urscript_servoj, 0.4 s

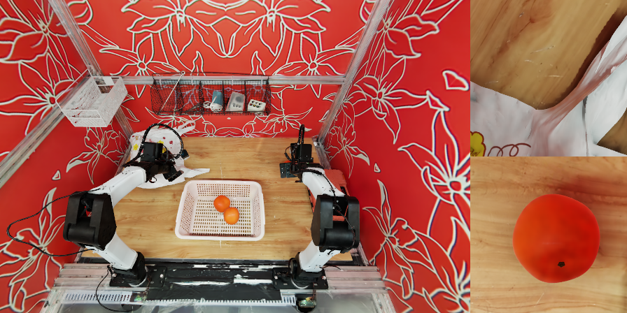R joints -2 94 64 -23 2 -8, 427 -330 121, 62 -6 -79, 5 -99 11, 92. L joints -7 94 65 -18 11 52, 435 218 134, 64 -26 -72, -72 -53 -45, 79. Camera -139 -67 871, 65 1 -76, 1 -100 0
servoj([-0.0414, 1.6414, 1.1236, -0.4081, 0.0356, -0.1458]) # right
rq_move(0) # right
servoj([-0.1288, 1.6464, 1.1282, -0.3139, 0.1855, 0.9060]) # left
rq_move(38) # left

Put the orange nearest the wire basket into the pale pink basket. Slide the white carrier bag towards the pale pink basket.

servoj([-0.0575, 1.7972, 1.3866, -0.6653, 0.0134, -0.1842]) # right
servoj([-0.2166, 1.8552, 1.4449, -0.6418, 0.0887, 1.1203]) # left
rq_move(41) # left
